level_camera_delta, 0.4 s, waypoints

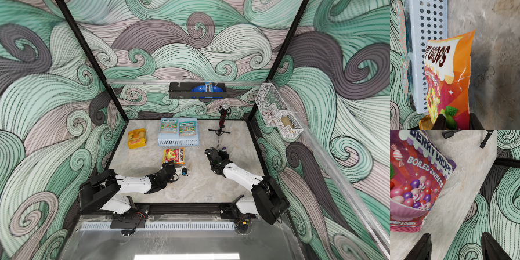R 202 778 427, 41 58 70, 31 -81 50, 48. L -139 814 388, 16 49 86, 5 86 -50, 19. Camera 894, 1 77 64, 100 -1 0

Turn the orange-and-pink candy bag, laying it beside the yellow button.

R500498501501501501499 L460497521503447501481
